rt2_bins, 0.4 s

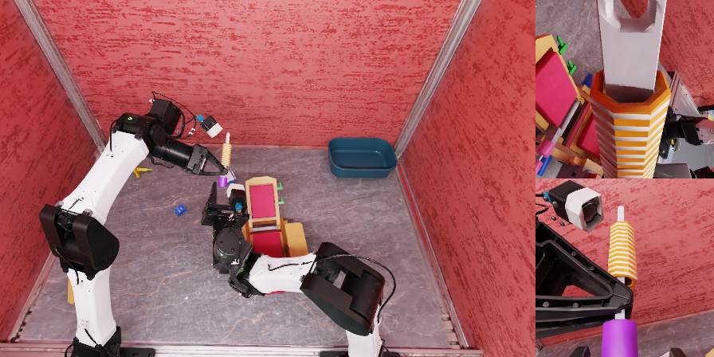R 345 43 259, 98 9 15, 14 -93 -35, 42. L 382 51 283, -5 -87 -49, -58 -37 73, 12. Camera -117 -55 872, 63 -1 -78, 1 -100 2

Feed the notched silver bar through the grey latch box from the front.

0 131 128 128 128 128 128 129 128 128 128 128 128 128 255
